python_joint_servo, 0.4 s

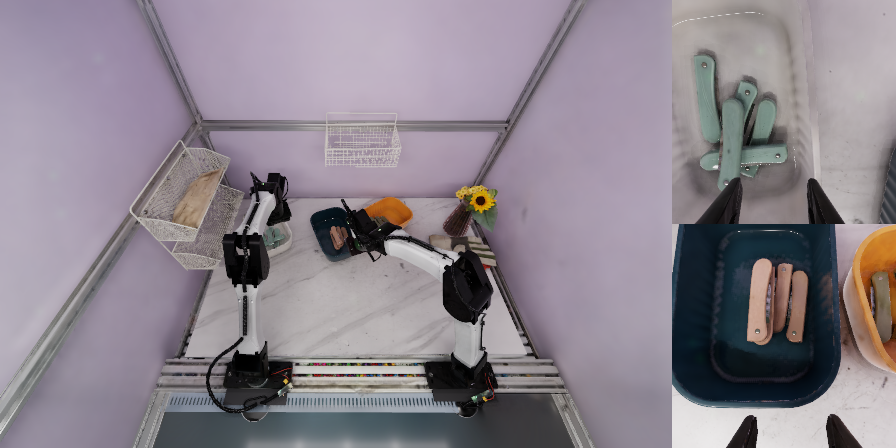R joints 40 114 93 -37 11 16, 404 -1 117, 51 20 -84, 36 -93 0, 42. L joints -3 132 126 -68 -8 -25, 518 305 110, 28 13 -95, 40 -92 0, 41. Camera -120 68 885, 63 0 -78, 0 -100 0
right.servo_j([0.701, 1.987, 1.621, -0.641, 0.195, 0.275])
right.gripper.move(0.042)
left.servo_j([-0.048, 2.309, 2.203, -1.178, -0.148, -0.433])
left.gripper.move(0.041)

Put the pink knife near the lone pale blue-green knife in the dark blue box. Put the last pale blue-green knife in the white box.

right.servo_j([0.700, 1.996, 1.624, -0.648, 0.193, 0.276])
left.servo_j([-0.048, 2.309, 2.203, -1.176, -0.148, -0.433])
left.gripper.move(0.042)
